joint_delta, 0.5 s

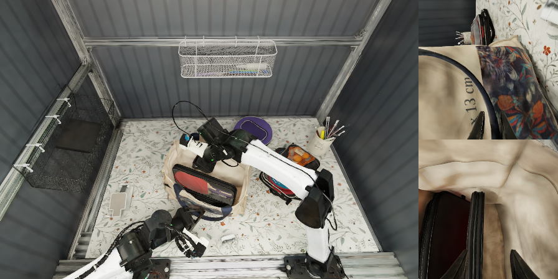R joints 50 115 114 -54 -7 -17, 320 101 223, 27 52 -81, 92 -39 6, 47. L joints -54 26 12 -7 1 96, 151 93 151, 54 -77 -36, -14 34 -93, 15. Camera -118 63 893, 63 -1 -78, -2 -100 -1

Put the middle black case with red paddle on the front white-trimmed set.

R498512509478500497499 L500500500500500500485
